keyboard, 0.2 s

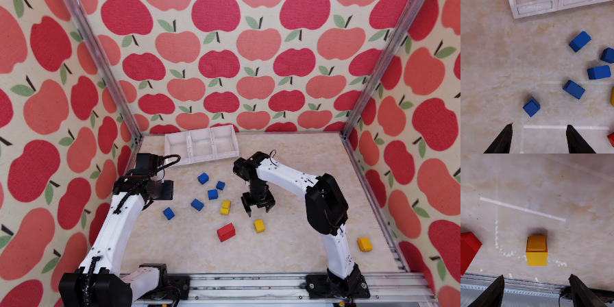R 90 798 368, 7 96 -26, 96 1 27, 68. L -262 697 407, -1 88 47, 100 1 0, 56. Camera 883, -2 77 64, 100 2 0

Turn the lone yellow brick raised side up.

-
